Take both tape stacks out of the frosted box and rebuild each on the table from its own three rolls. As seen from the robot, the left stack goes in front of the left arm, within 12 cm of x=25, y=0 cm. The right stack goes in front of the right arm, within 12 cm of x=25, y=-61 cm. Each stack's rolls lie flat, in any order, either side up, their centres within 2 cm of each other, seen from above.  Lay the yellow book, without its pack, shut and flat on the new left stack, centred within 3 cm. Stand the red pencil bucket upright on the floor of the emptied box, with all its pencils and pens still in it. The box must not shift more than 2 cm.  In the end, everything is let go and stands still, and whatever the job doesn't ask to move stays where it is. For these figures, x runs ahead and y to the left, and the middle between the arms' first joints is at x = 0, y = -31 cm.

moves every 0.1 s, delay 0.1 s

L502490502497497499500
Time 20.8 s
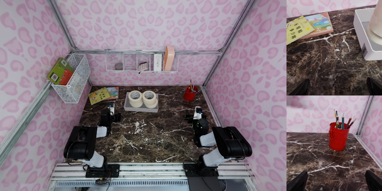C550 R594693370514518597599495487093 L442708377501552585600506495092

L505479505495495498500
L510458510490490497492
L512441513488486496492
L513441512482483495489
L511454505476480495493
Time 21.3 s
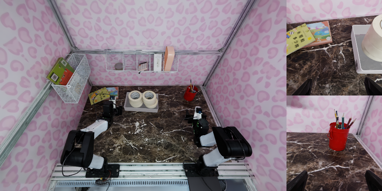C550 R594693370514518597599495487093 L448688385497556583600501503082

L515477504471479495489
L521495505468478496492
L523514506469480497487
L522520505472481498491
L519520505476483499500
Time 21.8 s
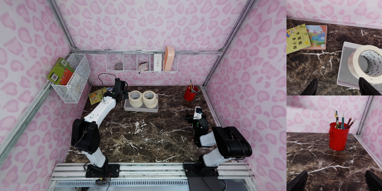C550 R594693370514518597599495487093 L460675396488573567598497521065

L510515499483486500500
L509516499487489501500
L508517499490491502500
L511514507492493502500
L511515507493494502500
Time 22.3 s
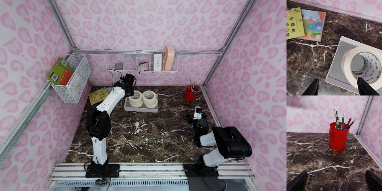C550 R594693370514518597599495487093 L468680401483583552594499533063

L508513504494495502500
L504509500495496502500
L502508499496497502500
L502508500497498502500
L503509501498498502500
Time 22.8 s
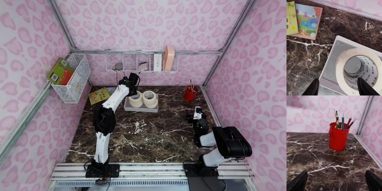C550 R594693370514518597599495487093 L472684404481586548593500537063

L504510502498498503500
L504510502498498503500
L504508503498498502500
L501506501498499502500
L499504499498499502500
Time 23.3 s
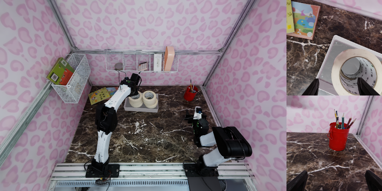C550 R594693370514518597599495487093 L474686405481586547593500537063

L499503498498499503500
L499503498498499503500
L499503498498499503500
L498504498498499503500
L498505497
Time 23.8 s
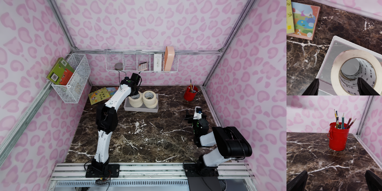C550 R594693370514518597599495487093 L474686406480586547593501537063

L499504498
hold
hold
hold
hold
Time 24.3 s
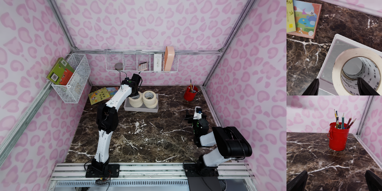C550 R594693370514518597599495487093 L473687405478586546592503538063

hold
L500507501501500499495
L499515502501500499495
L498524503
L498526505
L498521508
L498518510
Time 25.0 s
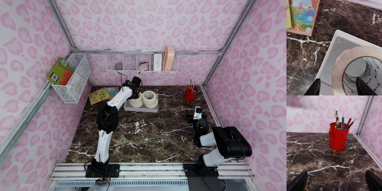C550 R594693370514518597599495487093 L473694405478587545592504538058

R497498501498498500500 L498514507502500499493
R493495502496497499500 L498511505500500499493
R487489504494494498500 L497509502500500500493
R482484508491491498500 L497507502
R475485510487488497494 L496505502500500499495
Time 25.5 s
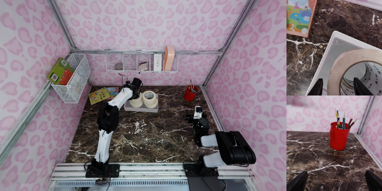C550 R593691370512520597599494489093 L474697406478586546592503538049

R472490509483486497494 L496506501
R470497507479485496493 L496506500499500500495
R470501505477484496500 L498504499
R469500504477484496495 L500501500499501500460
R468498502478484496500 L501501499499501500460
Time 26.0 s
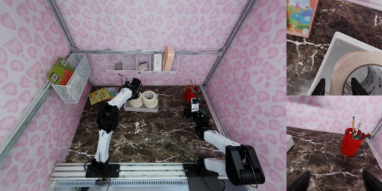C550 R583681376496536593599490508083 L473698407478586546592503539023

R465496502479484496495 L501501499500501500478
R463495502480484496500 L501501499500501500478
R459498504480484496495 L498491499499501500478
R457501504479485496500 L495481499
R469505501484489497500 L496480499
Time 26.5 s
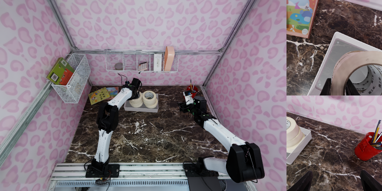C550 R570675380482552584596489527076 L473698407478586546592503538024

R470505501486491497500 L493470492501503499490
R467505502486491497500 L492462485502505499490
R465500506488491497500 L491459482502505499490
R466499507491492498494 L488456474504507498490
R469502505492494498494 L485461468506510497490
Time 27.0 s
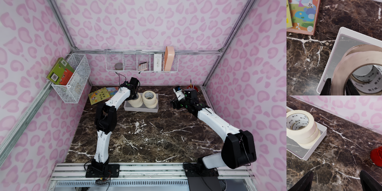C550 R556674383474565571591492541073 L469694402479588543594506533024

R466504506491494498500 L482469461505512497490
R475502505493496499500 L489471478507509497490
R476501506494497499500 L493471483509510496490
R475501507494498499500 L493474481510512496490
R466500510493496499500 L489477469508514496490
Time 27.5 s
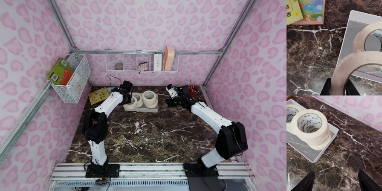C550 R545675386469571563587494549070 L462693386485589542598507521024

R474501507495498499500 L492473481508510496490
R477503506494498499494 L493471484510510496490
R476503506493498498494 L493475482510512496490
R468501511493497498500 L488481468507514497490
R475502506494498499500 L491479479507510497490
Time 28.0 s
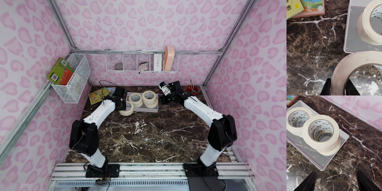C550 R534675390467574558584495554064 L456691374491589544599505510024

R476505503493498498500 L494480482508511497490
R476505504492498498500 L494487479508512497490
R468503509492497498500 L490494468506513497490
R464508508492496498495 L490502473506511497490
R466513505491496498495 L495509484508509497490
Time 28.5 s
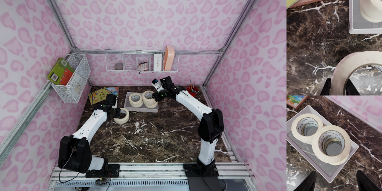C550 R521675395464578552581497559062 L448693359497590544600504498024

R468516504491497497500 L499519490508508497490
R479513501493498498500 L502510498508506497490
R483514499494499498500 L503504505509504497490
R486514497494500499500 L505498512512503496490
R484511501496500500500 L504502511511502496490
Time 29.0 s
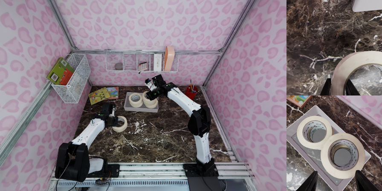C550 R512678398464581546578499562060 L446705353500590543600504491024

R484512501496500500500 L503503508509501497490
R487512500497500499500 L503499510510501497490
R490509500497500499500 L503495512509501497490
R492508500 L503494512509501497490
R492507500 L504493511508501497490
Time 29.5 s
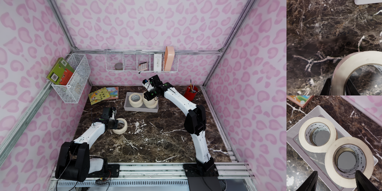C550 R508681399464582545578500563060 L445710352501590545600503491024

R493509500 L504496509507501497490
R492510500 L503498508506501497490
R492510500 L503498508506500497490
R492508501 L503497509506500497490
R494506500 L504494509506501498490
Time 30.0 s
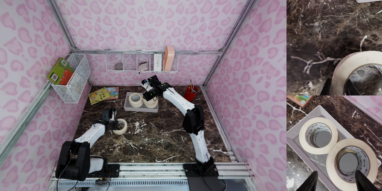C550 R506683399464582544578500563060 L445713352501589546600503491024

R495504500 L504491510506501498490
R496504500 L504490510506501498490
R496504500 L504490509505500497490
R496504500 L504490508505500497490
R497505499 L504490508505500497490
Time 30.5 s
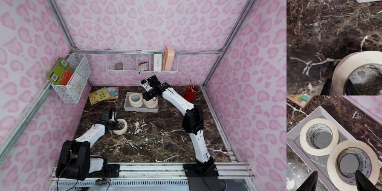C550 R505683399464582544578501563060 L445714352501588547600503491024

R499505498 L503491507505500498490
R501503499 L503491506504500498490
L502492505503500499490
L501494503
L501495503
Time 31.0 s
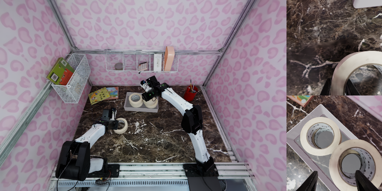C550 R505684399464583543578501563060 L446713353503587549599502490024

L500496502
L500497502
L500498502
L500498502
L500498502
L500498502
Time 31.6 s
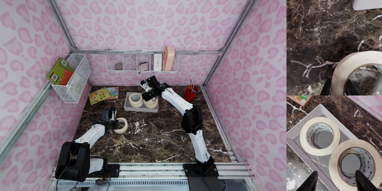C550 R505684399464583543578501563060 L446712354503587550600502490024

hold
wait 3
R497508502 L499508499
R494516505 L499516498
R491526507 L499516498
R490534508 L499517495
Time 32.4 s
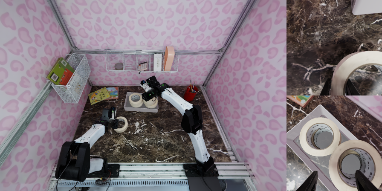C550 R504685399464583543578501563060 L446711355503585552600502490024

R490535506499500500495 L499514494
R491530505500500500495 L499512494
R491517504501500501494 L499512493
R492507503 L499513492497500500490
R493503502502500502495 L499515493497500500490
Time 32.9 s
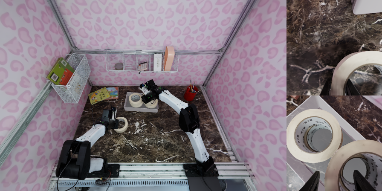C550 R503695402465584542578501562053 L446714355503586552600502490024

R494503501 L499513496
R495503500501499501494 L500508499500500500514
R496503499 L500503501501500500509
R496502499500499500495 L500500502501500500518
R497503498 L500501499499500500509
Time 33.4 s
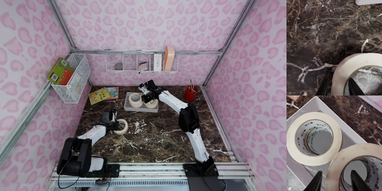C550 R502696402464583543578501562045 L446717354503586551600502491035

R498502499500500500460 L500496497498500500506
R500502500500500500460 L500491496
R501502500499500500477 L499481497
R501503500499500500477 L499469499
R501492500499500500477 L500459501
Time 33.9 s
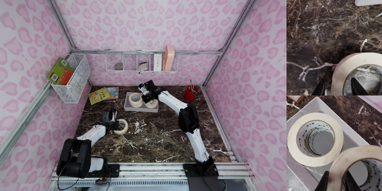C550 R501695402465583544578500562025 L446713355504586551600501491042

R502481500 L500456499
R507468496499502500490 L504465503496501501500
R512455493500503501490 L508475507495502501500
R515452491501504501490 L508485508494502501500
R525454484502507502490 L510494510493502501500
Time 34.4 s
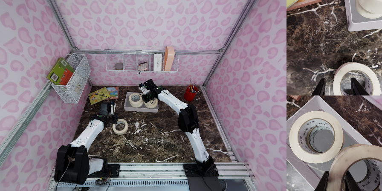C550 R502694400467585540579501562025 L447698360504584554599501490042

R533451480505509503490 L511497513494502501500
R541452476507512504490 L512496518495502501500
R528452490509509505490 L509496512496501501500
R526458495510510505490 L508495513497501502506
R529465495510512505490 L509495515497501502506
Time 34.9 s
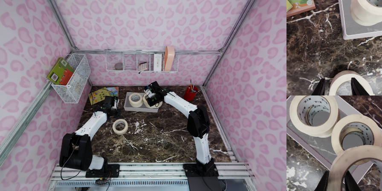C550 R512689389472587540584502555025 L451697367506586550599501487043

R539474484507513503490 L511494520497502502500
R530470491508511504490 L508496514497501502500
R529464494510511505490 L508496513497501502500
R530464493511512505490 L509496514496501502500
R538469485509513503490 L511494520496501502500
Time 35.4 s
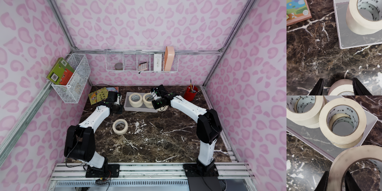C550 R523689382477587543589501545025 L455695375507587549599500485047

R530470492508511503490 L508496513497501502500
R530470493509511503490 L507497512497501502505
R532473490508512503490 L508498513496501502505
R540478482507513502490 L511496520496502502500
R531475489507511502490 L509498513496502502500
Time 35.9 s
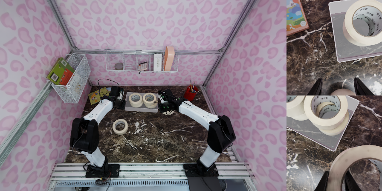C550 R535688373482587547594501534025 L459693384508587549599500483052

R531474490508511502490 L509498511496502503500
R533477487507511502490 L509498512495502503500
R541482479505513501490 L512497518496502503500
R533481486506511501490 L508500511496502502500
R532485487506511501490 L508502510495502503505
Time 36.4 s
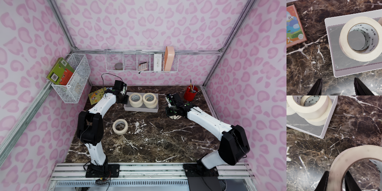C550 R546686366488585551598501522025 L464691393509587548598500481052

R534493484505511500490 L509502512495502503505
R540500479504512500490 L512500519496502503500
R535507485505510500490 L512504518496502503500
R526513491506507501490 L511508516495502503500
R519521497507505501490 L511511516495502503500
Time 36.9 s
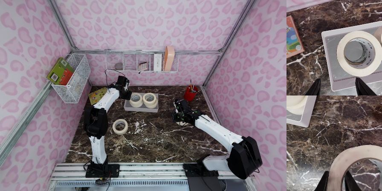C550 R559693356495586550599500510025 L468690403510588547598500479056

R512510502507504501490 L507510508495501503500
R507505507509503502490 L506511504495501503500
R504500512511502503490 L505510501496501503500
R506504510510502502490 L505509503497501502500
R506505508508502501490 L504510503497501502500
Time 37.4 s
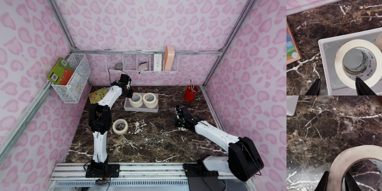C550 R562703353496586550600500508025 L471692407510588546598500478056

R504501510508501501490 L504509503497501502500
R503496511507501501490 L503507502497501503500
R504497510506501501490 L503506500497500503500
R504497508505501501490 L503506499497500503500
R504500506505500500490 L503507498497501502500
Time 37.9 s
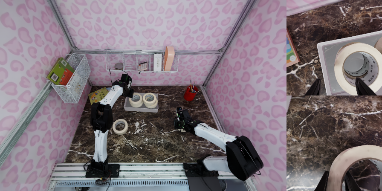C550 R563708354495585553600501507025 L472694409510589545598500478056

R503501505504500500490 L503508499497500502500
R503501506504500500490 L502508499497500502500
R502498507504500500490 L502508500497500503500
R502495507505500500490 L502506499497500502500
R502492507505500500490 L502505498498500502500
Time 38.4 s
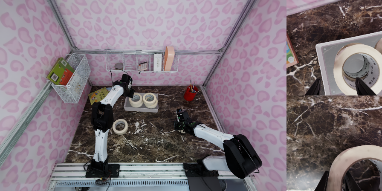C550 R564711353496585552600501507025 L472695410510589545598500478056

R502492506504500500490 L502504496498500502500
R502491506504500500490 L501504496498500502500
R502491506504500500490 L501505496497500502500
R502492506504500500490 L501504496497500502500
R501492505503500500490 L500504497
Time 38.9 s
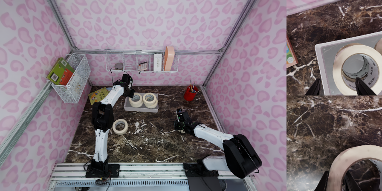C550 R564711354496584554600501507025 L473696410510589544597500478056

R501493504 L499503498
R500494502
R500496502
R500497502
hold
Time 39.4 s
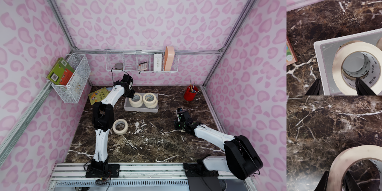C550 R564710354495583555600501507025 L472697409509590543598501478056

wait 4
R500505502 L502507504
R501512503 L503515508
R501513502 L504523510
R501513500 L504526512
R501511497 L504522511
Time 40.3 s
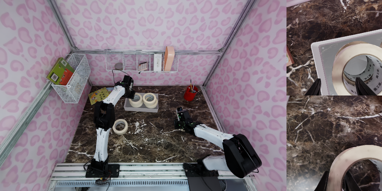C550 R564710356495582557600501506025 L473702411508591541598501478056

R501511495 L504519510
R501512494 L503513506503501500494
R502512494 L502509503502501500494
R501511496 L501507500501501500494
R500509498 L501504500
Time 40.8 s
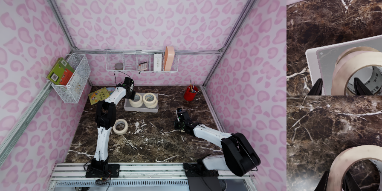C550 R564712356496583556600501506025 L474707413509590543598501478051

R499507500500499501514 L501505499500501500495
R499504500501499501508 L501505498
R499501501501499501517 L501504498500500500495
R498501498499500501508 L501503499
R499494496498500500506 L501500500500500500460
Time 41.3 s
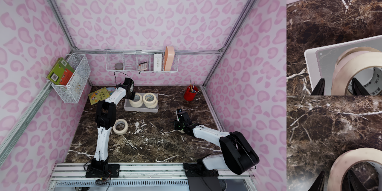C550 R564714356496582557600501507039 L474708413509590543598501478044

R500486496 L501497501501500500460
R500471496 L500497501501500500477
R499456499 L499498500500500500477
R499459499 L500498500500500500477
R490464503497497500500 L497487499
